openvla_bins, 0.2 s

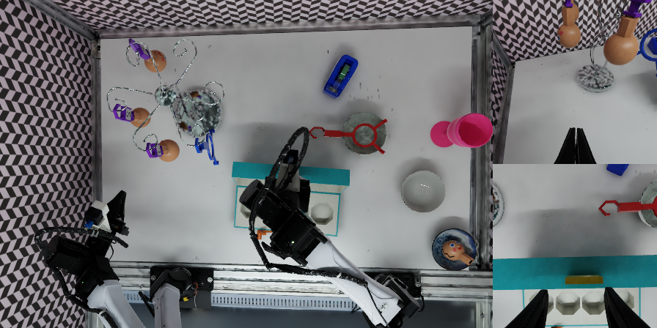R 98 38 862, 11 -44 89, 99 8 -9, 53. L -323 83 918, 35 -89 30, 94 34 -9, 0. Camera 1071, -10 2 -99

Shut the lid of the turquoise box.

134 124 141 126 131 129 147 128 128 128 128 128 128 0
